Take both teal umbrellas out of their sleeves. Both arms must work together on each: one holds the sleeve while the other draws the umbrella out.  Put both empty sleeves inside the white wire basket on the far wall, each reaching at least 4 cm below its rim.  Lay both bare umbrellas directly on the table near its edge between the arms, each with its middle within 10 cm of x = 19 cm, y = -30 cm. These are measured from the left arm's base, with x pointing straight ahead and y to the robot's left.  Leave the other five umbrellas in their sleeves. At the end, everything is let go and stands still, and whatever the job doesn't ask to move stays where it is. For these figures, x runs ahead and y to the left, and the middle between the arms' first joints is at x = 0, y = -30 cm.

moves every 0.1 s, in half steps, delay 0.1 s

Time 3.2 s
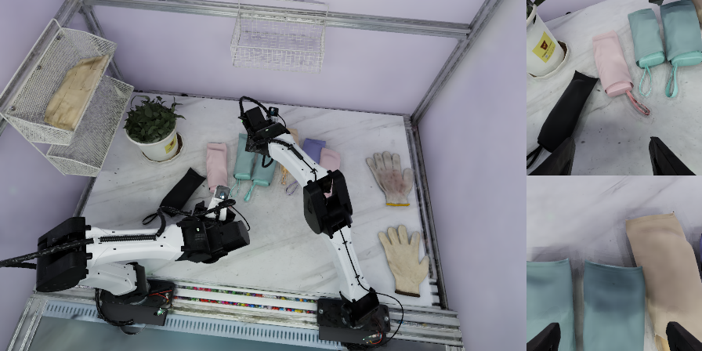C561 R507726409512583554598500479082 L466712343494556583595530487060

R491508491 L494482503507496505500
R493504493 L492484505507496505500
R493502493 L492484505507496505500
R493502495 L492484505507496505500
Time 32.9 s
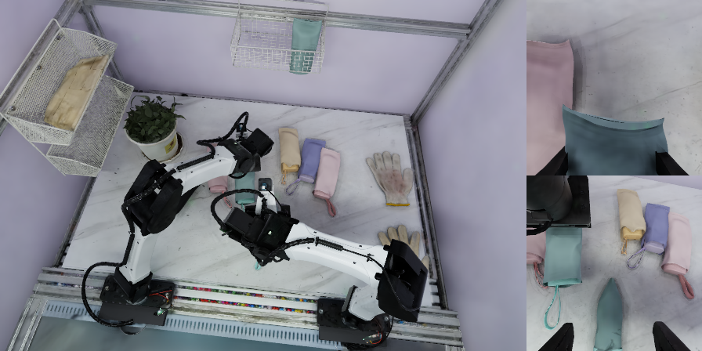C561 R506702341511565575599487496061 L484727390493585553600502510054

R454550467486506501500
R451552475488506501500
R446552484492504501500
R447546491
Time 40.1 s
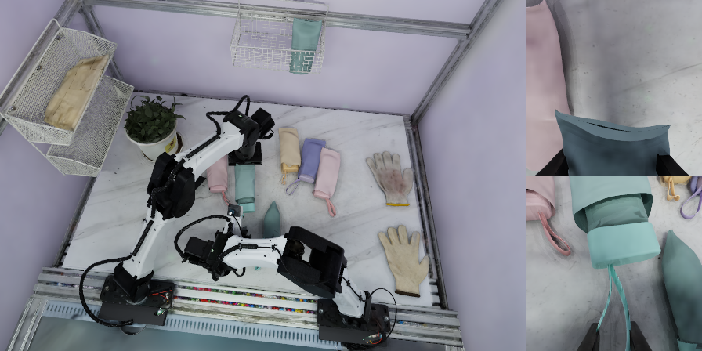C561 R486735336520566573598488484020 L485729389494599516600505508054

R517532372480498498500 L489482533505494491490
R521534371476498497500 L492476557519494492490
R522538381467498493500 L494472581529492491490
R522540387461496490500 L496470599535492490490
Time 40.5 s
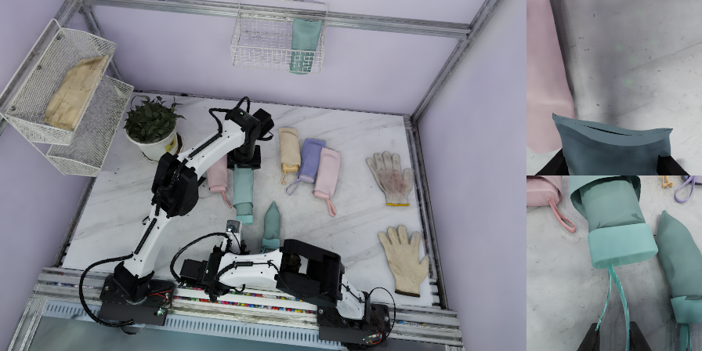C561 R485735326518564574598491483020 L484729385493600506600507506054

R520538405455496489500 L498450595537492490490
R517530434457498490500 L504440562529498493490
R517516466473500493500 L507432529526504497490
R512504481483500494504 L505426510524506501490
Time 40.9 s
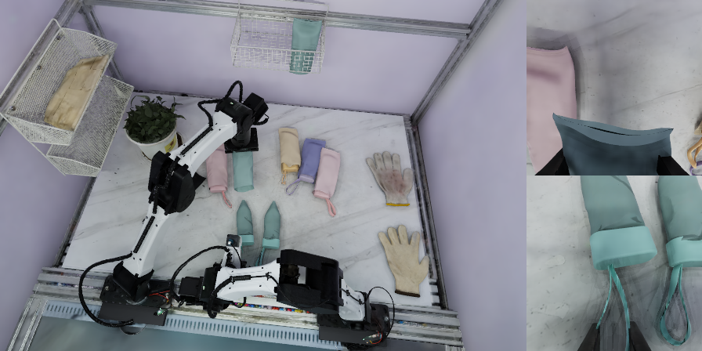C561 R486740314519576563598487487020 L483721399498597523599499511054

R510502483487498495500 L502412504528508503490
R508502485487498495516 L500392504538510500490
R509502487489498495516 L501386506546512499490
R509498491491498495511 L499414506536508500490
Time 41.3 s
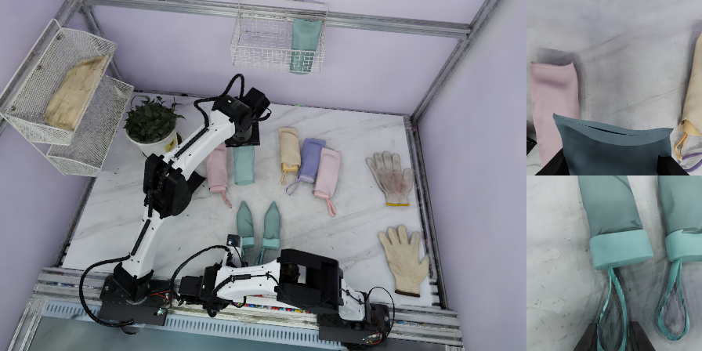C561 R486741312519578559598485487029 L484711399499593536600498508054

R508496495 L505418514542508500490
R504494500 L508422515546510501490
R500476498 L505418510550512501490
R497458494 L509396513558512498490
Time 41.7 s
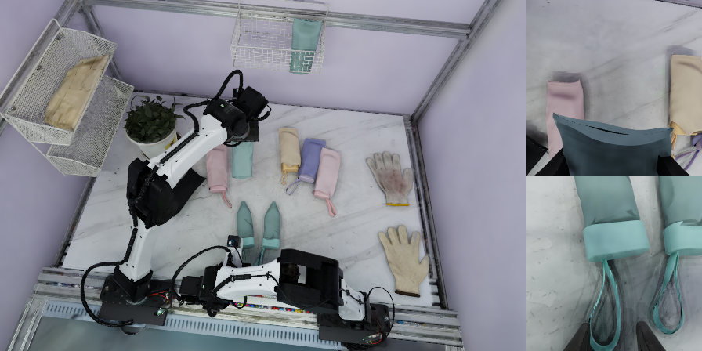C561 R487741311521580556598482488035 L484700399501585552600497502054

R493426487 L512380519564512495490
R492400481 L510376521566510495490
R504390479 L512382521564510495490
R522394484 L510384519564510495490
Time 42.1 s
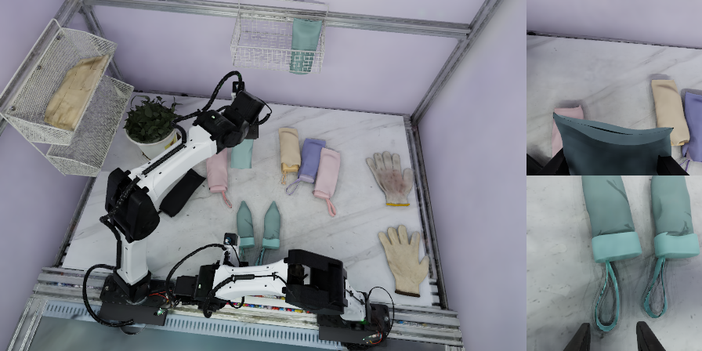C561 R485731310520580557598483490035 L484687400507569573600496495054

R539402490 L512384519564510495490
R544408493 L510380515564510495490
R532436495 L511374513564512493490
R519464494 L511372509566512493490
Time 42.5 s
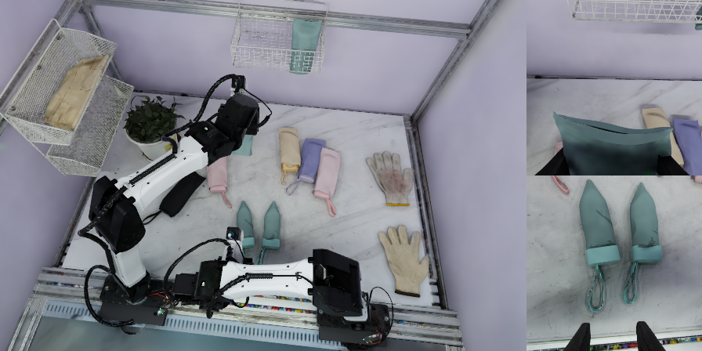C561 R489716309520580557598484489035 L486674402512547587599497488054

R512486495 L509398505550508493490
R504496496 L508404503548508493490
R500496496 L508410501544508495490
R498496496 L506416497542508496490
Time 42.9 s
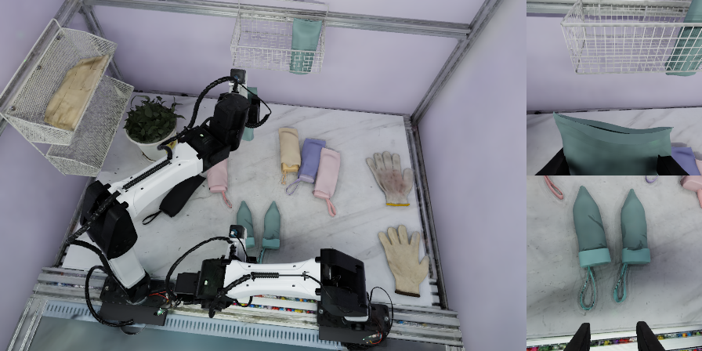C561 R491714308521580556598482489035 L487663404517527595598499483054

R498496498 L504430496534506494490
L503434494530506495490
L503440492528506495490
L503446492526506495490
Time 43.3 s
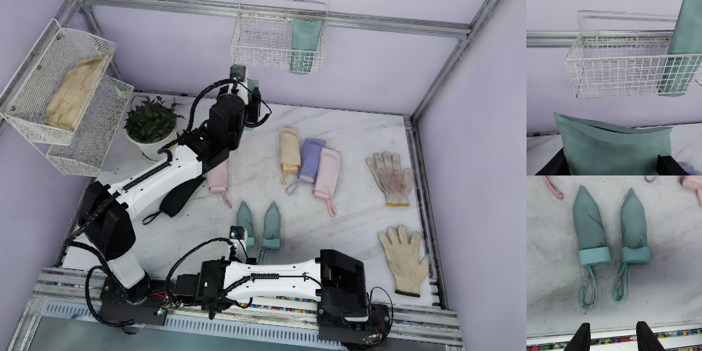C561 R491714308521580557598482488035 L488656405519514597598501481054

L501450490524506496490
L501454490522506496490
L501454490520506496490
L501456490520508496490
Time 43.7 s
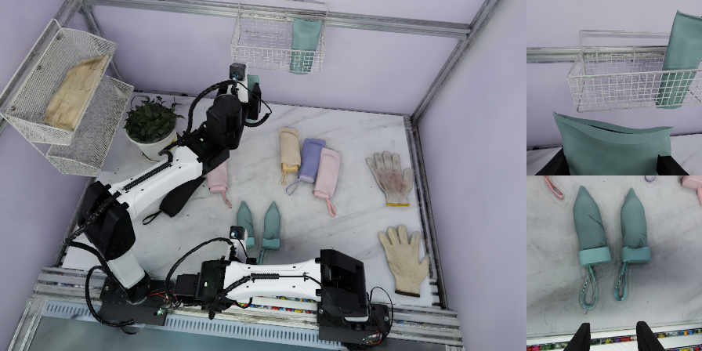C561 R491714308521580557598483488035 L488652405520506598598502480054

L501458490518508496490
L501466490516508496490
L503472488512506499490
L501478488510506499490
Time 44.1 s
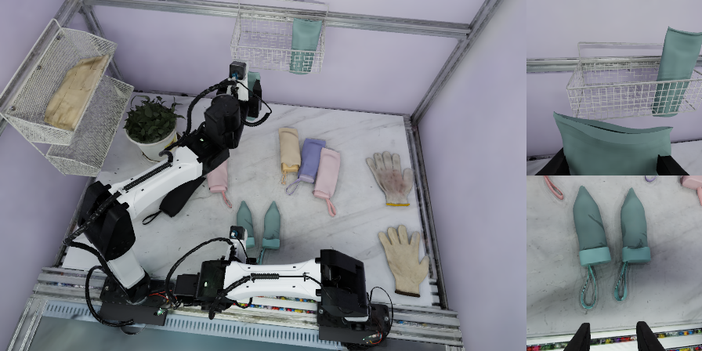C561 R491714308521580557598483488035 L489649405521501598598502479054

L499480490508504497490
L499480490508504497490
L499482490508504497490
L499484490506504497490
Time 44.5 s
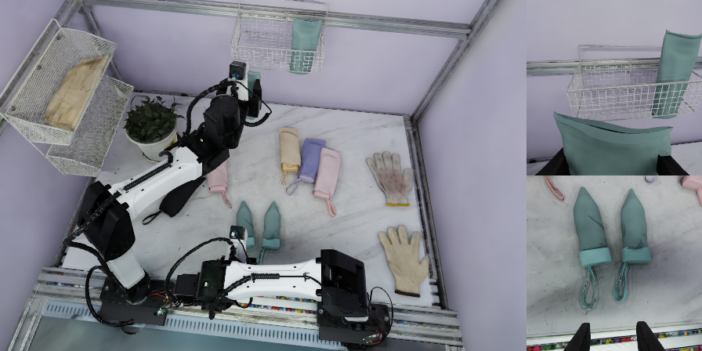C561 R491713308521580557598483488035 L489648405522499598598502478054

L499488494504504498490
L502494498
hold
L502506502
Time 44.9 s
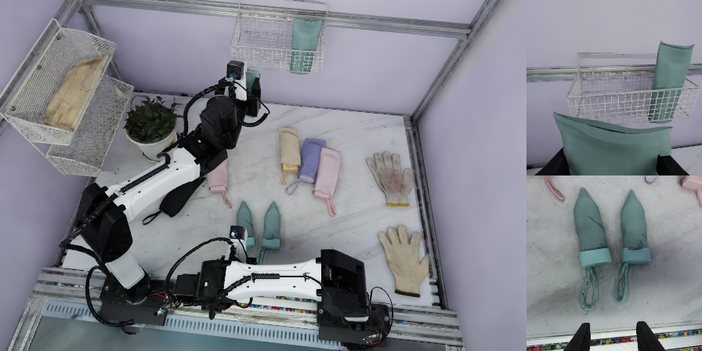C561 R491713308521579557598483488035 L488645404524496597597501476054

L500506502
L500506502
L500506502
L500506502
L500506502
L500506502
L500506502
L500506502
L500506502
L500506502
L500506502
L500504502
L500504502
hold
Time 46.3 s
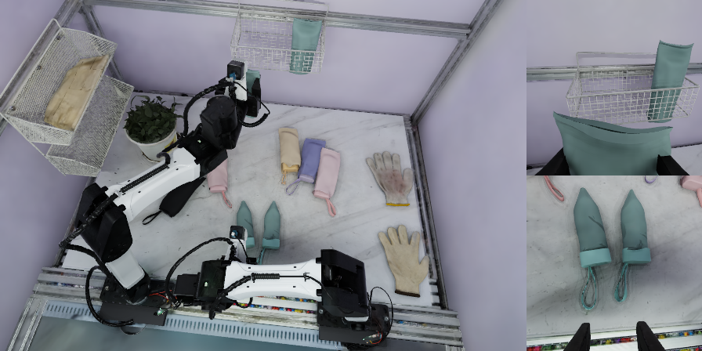C561 R491713308521579557598483488035 L489646404524497597597502476054

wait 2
L498480504508500499490
L499458508516500496490
L498414516529500493490
L498372522543500489490
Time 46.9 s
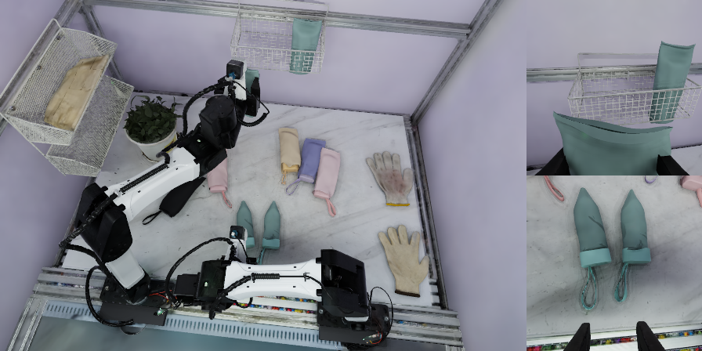C561 R491713308521579557598483488035 L488645405523495597597502477054

L500344524553502486490
L498334520559502486490
L501348530555502488490
L504364540551502491490
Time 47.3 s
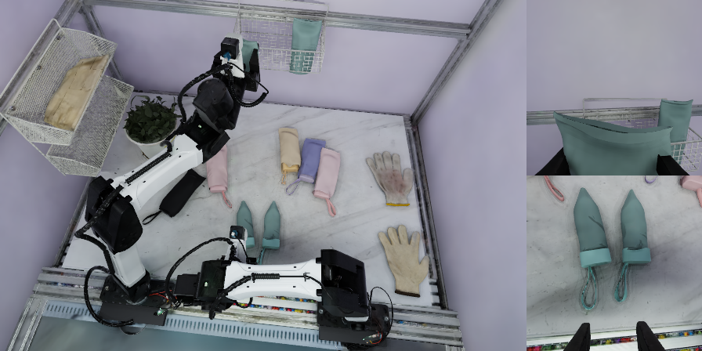C561 R491713308521579557598483488035 L487625410522472594597501478054

L510410555536502494490
L513450565522502500490
L519486570510504503490
L522508576503504506490
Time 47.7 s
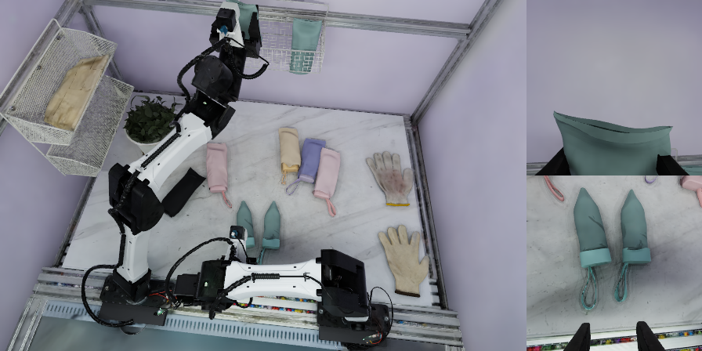C561 R491713308521579557598483488035 L487610419519454587598499479054

L524534574495504507490
L523554570489504507490
L523572562483506508490
L520578556481506508490
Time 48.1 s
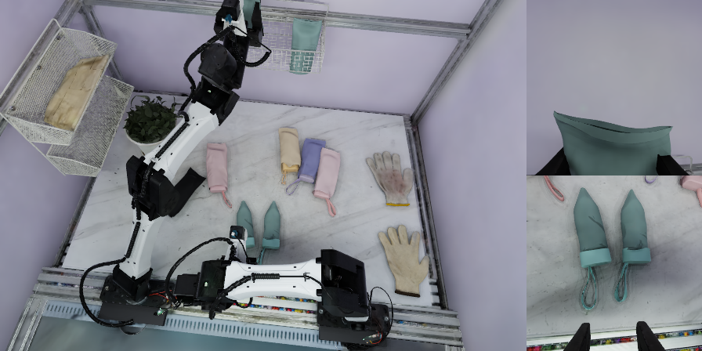C561 R491713308521579557598483488035 L488613431519454587598501479054

L517580550477506506490
L515576545476504504490
L513558533480504504490
L513556527480504504490
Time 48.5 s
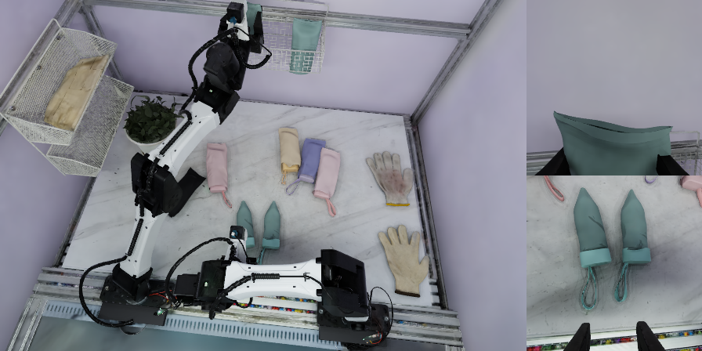C561 R491713308521579557598483488035 L489624438521465591598502478054

L510550523482504504490
L510548521482504502490
L510546519484502502490
L510544517484502502490
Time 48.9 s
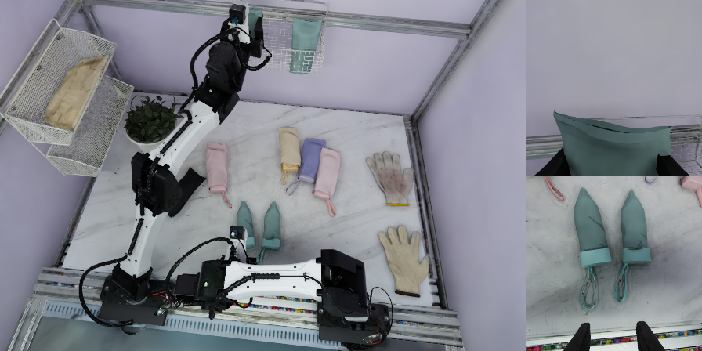C561 R491713308521579557598483488035 L489629440522473594597502478054

L510542517486502503490
L510540515486502503490
L508538515488502501490
L508538515488502501490
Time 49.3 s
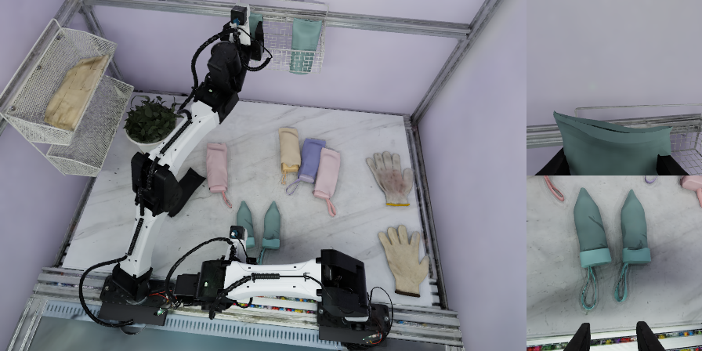C561 R491713308521579557598483488035 L490633441523479595597502477054

L508536515488502501490
L507534513490500501490
L507526511494500501490
L507518509
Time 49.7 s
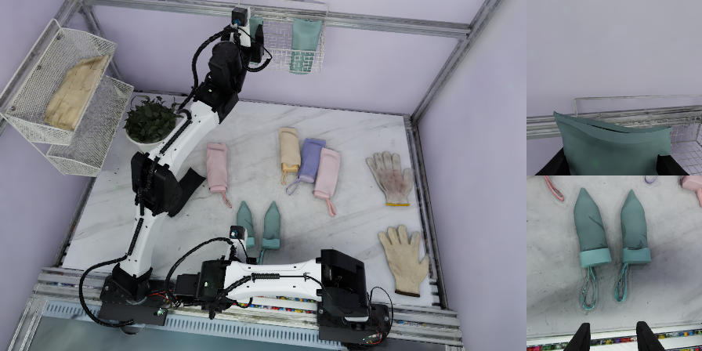C561 R491713308521579557598483488035 L490636442523484596597502477054

L507514507
L507514507
L507514509
L507512507
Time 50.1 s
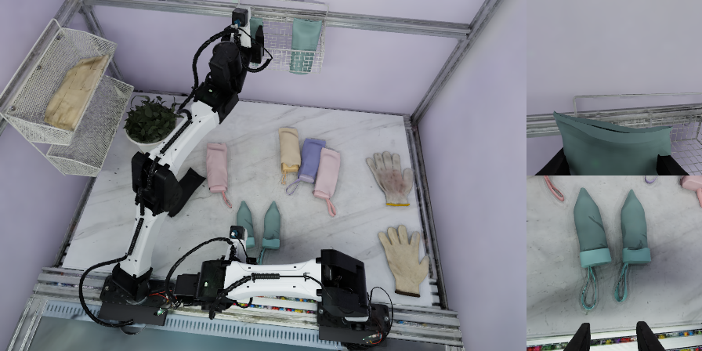C561 R491713308521579557598483488035 L490637443523484596597502477054

L504504504
L500494498
L500492496
L500494498
L500494498
L500494498
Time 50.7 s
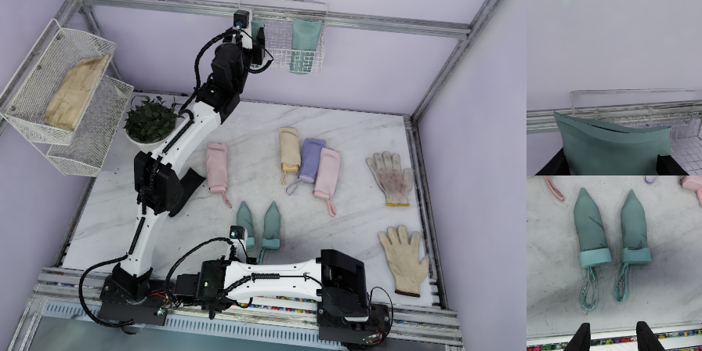C561 R491713308521579557598483488035 L491639444523485596597502477054

L500496498
hold
hold
L500498500500500500531
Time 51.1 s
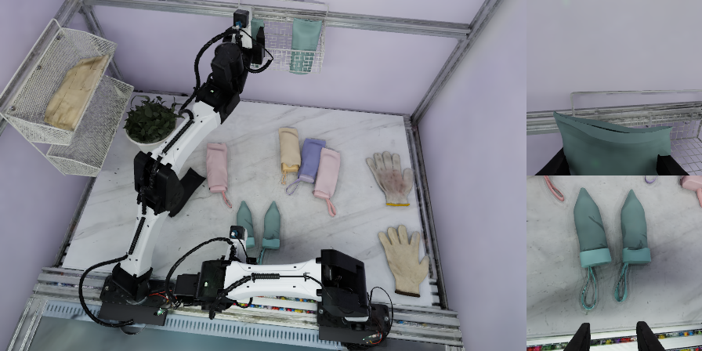C561 R491713308521579557598483488035 L491639444523485596597502477054

L500498498500500500531
L500498498500500500520
hold
hold
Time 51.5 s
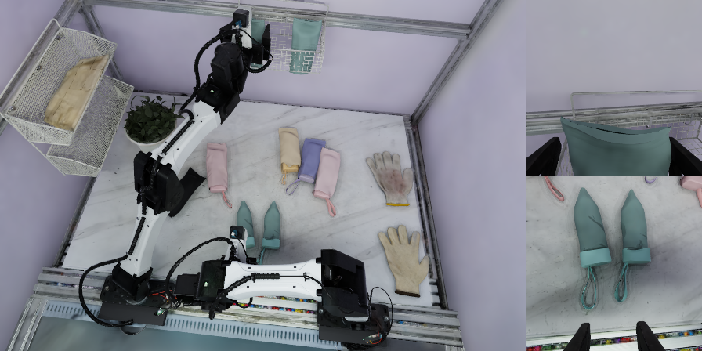C561 R491713308521579557598483488035 L491639443523485596597502477084

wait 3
L497500488
L494500477
L487496453
L479470430
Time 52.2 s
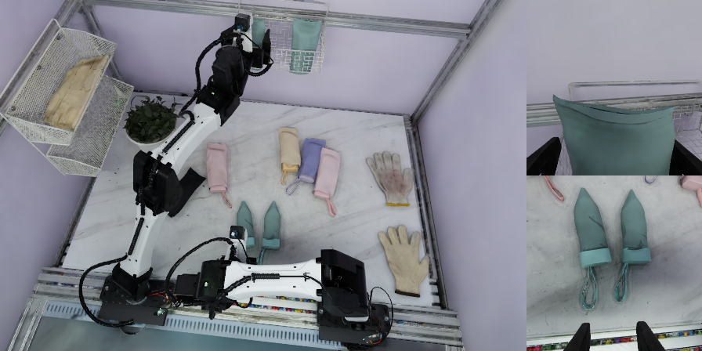C561 R491713308521579557598483488035 L490643443523488596597503477084

L477462416506500495500
L479450412509500493500
L479444414513500491500
L478446424513500491500
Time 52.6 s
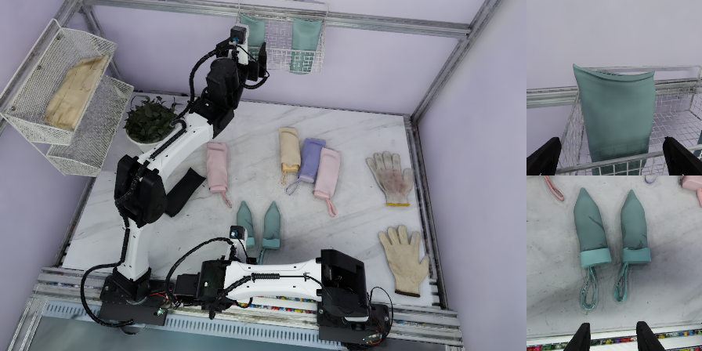C561 R491713308521579557598483488035 L488644432524491597597504476084

L479454436511500493500
L485460457509500493500
L488466463508498495500
L490472465508498495500
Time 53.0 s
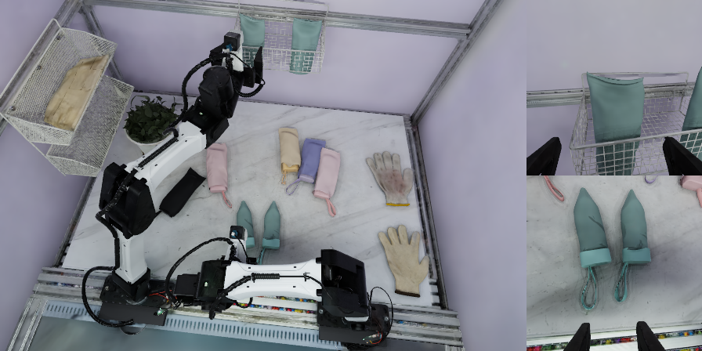C561 R491713308521579557598483488035 L486641425524488596597503476084

L490476463506500497500
L488472463508500497500
L486466465508500495500
L488466463508500495500
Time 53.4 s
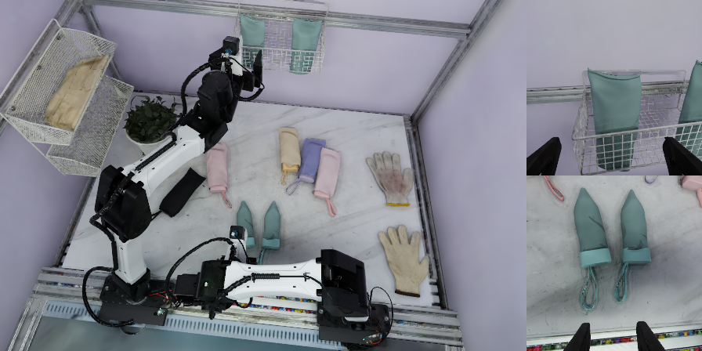C561 R491713308521579557598483488035 L485642422524489596597503476084

L490468465508500495500
L493472469508500497500
L492474477508500497500
L492476483506500497500
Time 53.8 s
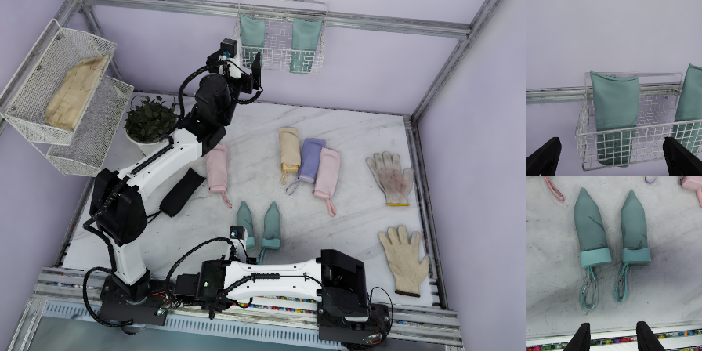C561 R491713308521579557598483488035 L485641419524488596597502476084

L492476485506500497500
L492476485506500497500
L492476485506500497500
L494476485
L497482488
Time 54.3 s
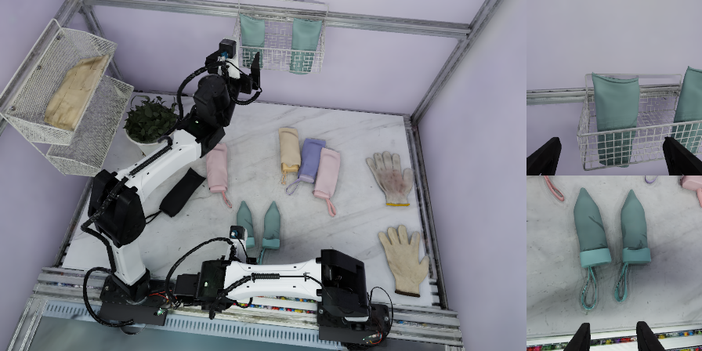C561 R491713308521579557598483488035 L484639418524486596597502476084

L499492494
L502504500
L502510504
L502508504
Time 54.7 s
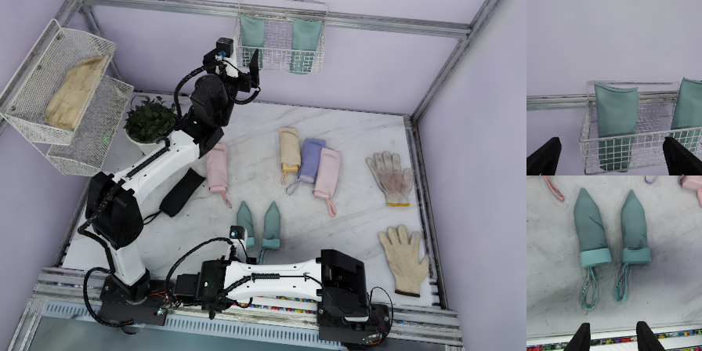C561 R491713308521579557598483488035 L484637416523484596597501476084

L502508504
L502508504
L502506504
L502506504
L502506504
L502506504
L502506504
L502506502
L502506504
L502506502
L502506502
L502506502
L502506502
L502506502
L502504502
L502504502
L502504502
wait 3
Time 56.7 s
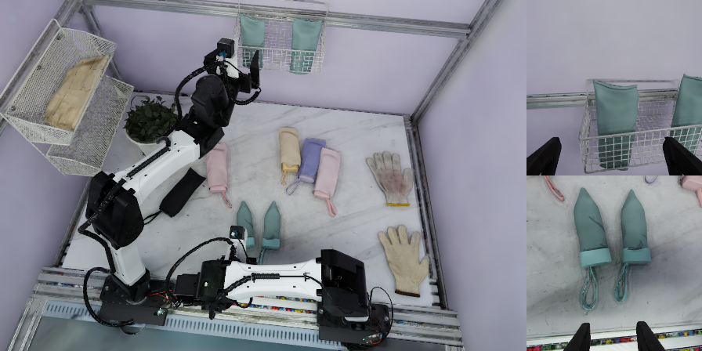C561 R491713308521579557598483488035 L484637417524485596597502476084

hold
hold
hold
hold
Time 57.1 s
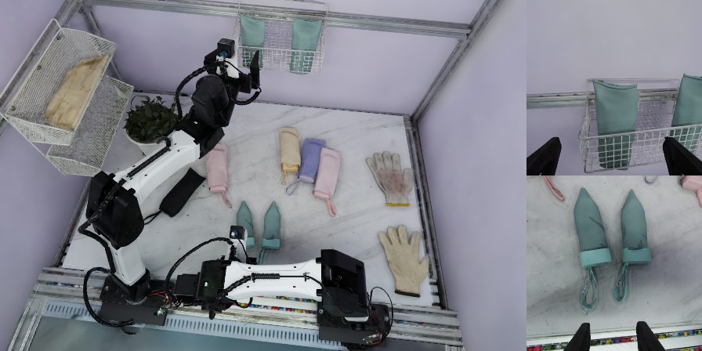C561 R491713308521579557598483488035 L484638417524485596597502476084

done
